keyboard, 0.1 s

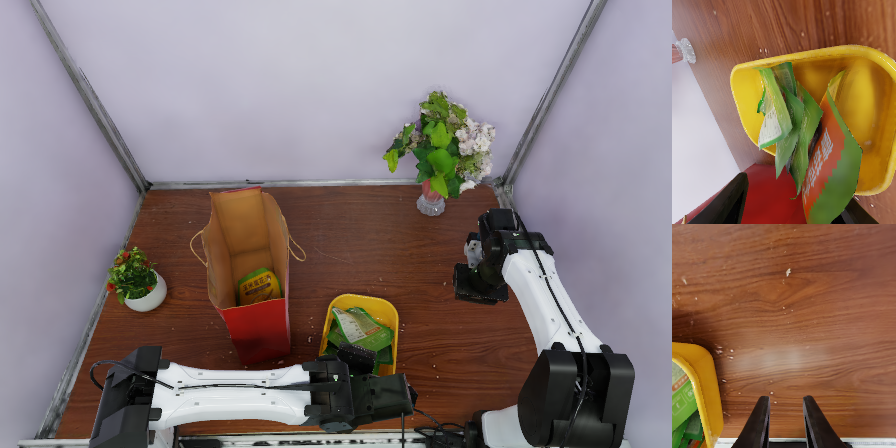R 275 748 391, -9 98 15, 99 11 -12, 27. L 28 740 243, 13 78 61, -27 62 -73, 59. Camera 886, -1 78 62, 100 1 0

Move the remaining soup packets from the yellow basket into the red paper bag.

L> d2 f1 w8 k3 j1 z9
